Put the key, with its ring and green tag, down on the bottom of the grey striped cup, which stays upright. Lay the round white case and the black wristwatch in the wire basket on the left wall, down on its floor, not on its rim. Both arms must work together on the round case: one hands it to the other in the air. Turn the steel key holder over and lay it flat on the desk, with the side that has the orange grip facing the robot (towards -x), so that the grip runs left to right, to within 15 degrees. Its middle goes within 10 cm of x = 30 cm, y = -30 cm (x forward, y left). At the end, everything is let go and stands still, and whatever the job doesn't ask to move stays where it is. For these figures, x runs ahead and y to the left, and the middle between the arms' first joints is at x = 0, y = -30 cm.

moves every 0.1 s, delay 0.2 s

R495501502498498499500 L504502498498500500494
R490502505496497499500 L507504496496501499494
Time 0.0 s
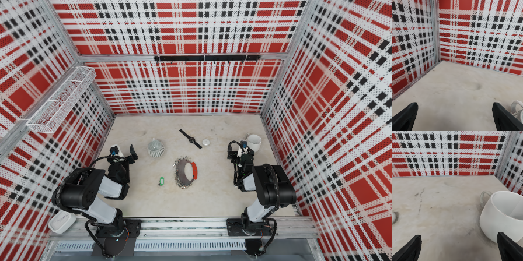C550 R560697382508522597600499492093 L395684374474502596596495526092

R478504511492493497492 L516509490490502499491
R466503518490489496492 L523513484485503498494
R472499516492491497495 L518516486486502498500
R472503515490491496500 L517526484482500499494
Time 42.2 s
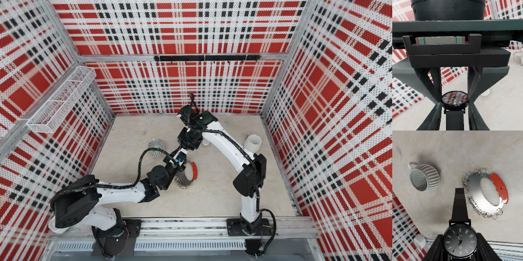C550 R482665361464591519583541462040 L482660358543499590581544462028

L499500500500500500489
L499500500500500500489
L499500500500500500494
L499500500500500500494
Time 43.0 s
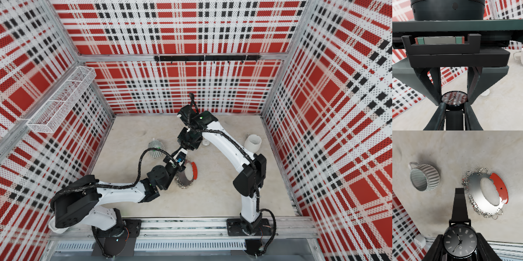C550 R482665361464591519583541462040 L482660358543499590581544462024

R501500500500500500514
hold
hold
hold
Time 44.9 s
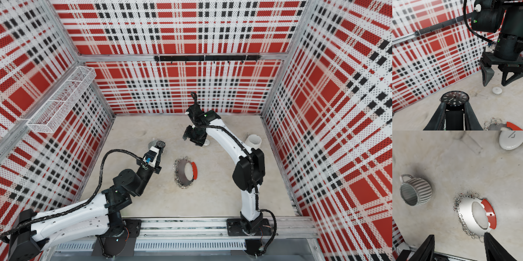C550 R489676374467591523589539477061 L455643349534498594589534469024

R511502514511494497505 L479482498496498499500
R511502515512493497505 L478484499495498500500
R513506516512493497500 L471480500495497500500
R511502514510495498500 L480486499496499500500
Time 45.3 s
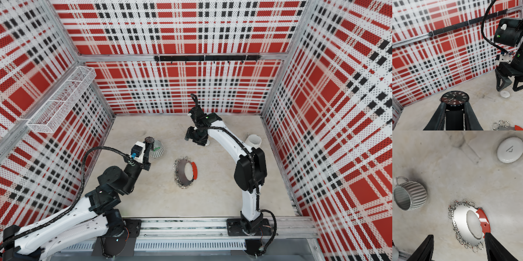C550 R492680377468591527592537485065 L445635349528498596592530473024

R511502514511494497500 L478483497497499499500
R510502515512493497500 L478483497496499499500
R513506516513492497500 L471478498495498499500
R511502514511495498500 L480483497497500499500
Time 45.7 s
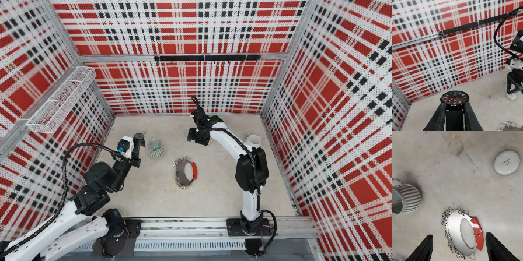C550 R495683380468590530593535493065 L435628349524499597594527477024

R511501515511494498500 L481483496497501498500
R510500516512494497500 L481485496496501498500
R512504517513493497500 L473478497495499498500
R511502513510495497500 L482480496497501498500
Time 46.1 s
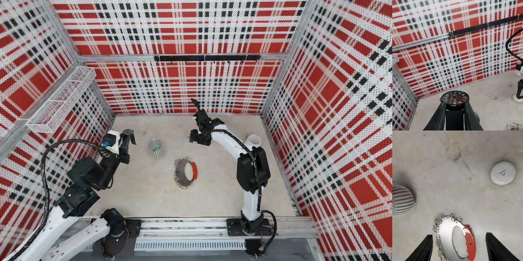C550 R497687383469589534594533501065 L426621349519501598595524481024

R510501514511494497500 L485482496497502498500
R510501516512493497500 L485486498495503498500
R512506516513492497500 L477481499495501497500
R511503513510495497500 L486484499497502497500
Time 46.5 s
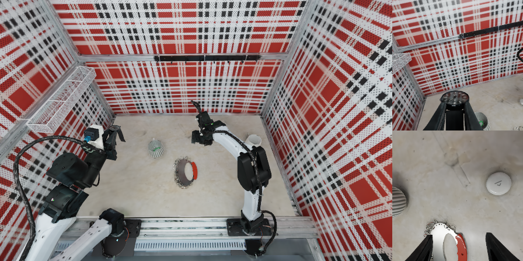C550 R500691386469587538595530508065 L416614348514501599597521486024

R510501515511494498500 L491484498497505497500
R509500517512493498500 L489484499495506497500
R512505517513493497500 L477477500495502496500
R510503513510495497500 L489482499497504497500
